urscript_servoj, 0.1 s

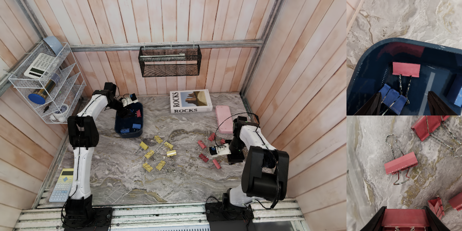R joints -14 84 53 -60 -2 -105, 223 -350 64, -3 6 -100, 100 1 -3, 50. L joints -4 148 134 -56 31 62, 566 180 57, 27 -52 -81, -94 -34 -9, 62. Camera -142 -72 857, 64 -1 -77, -4 -100 -2
servoj([-0.2416, 1.4739, 0.9196, -1.0456, -0.0366, -1.8245]) # right
rq_move(112) # right
servoj([-0.0633, 2.5766, 2.3412, -0.9745, 0.5358, 1.0828]) # left
rq_move(77) # left

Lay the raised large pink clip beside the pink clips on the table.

servoj([-0.2434, 1.4976, 0.8967, -0.9874, -0.0396, -1.8262]) # right
rq_move(133) # right
servoj([-0.0936, 2.6735, 2.4454, -0.9737, 0.5482, 1.0365]) # left
rq_move(76) # left
